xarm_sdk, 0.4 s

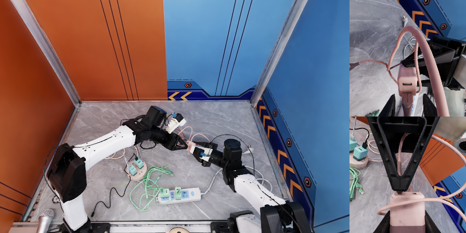R 299 -145 172, 59 77 -26, 73 -36 58, 40. L 295 -95 196, -2 -81 -58, -69 -41 60, 38. Camera -124 -61 875, 65 0 -76, 0 -100 0
right.set_servo_cartesian([298.7, -144.6, 171.7, 114.0, -50.3, 123.5])
right.set_gripper_position(357)
left.set_servo_cartesian([295.2, -95.1, 195.8, 134.3, -33.1, -29.6])
left.set_gripper_position(339)

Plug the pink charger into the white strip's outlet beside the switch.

right.set_servo_cartesian([298.6, -144.6, 171.7, 114.0, -50.3, 123.4])
right.set_gripper_position(252)
left.set_servo_cartesian([295.5, -93.7, 195.1, 134.5, -33.2, -29.7])
left.set_gripper_position(21)
